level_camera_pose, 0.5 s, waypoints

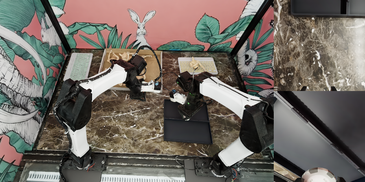R 236 738 325, 0 99 -15, 77 10 63, 38. L 29 712 416, 41 91 -5, -8 -2 -100, 27. Camera 831, -1 84 54, 100 1 0
R559684331500599485577510563038 L507678354541591495492498400027

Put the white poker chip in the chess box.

R548684322492599512582500557033
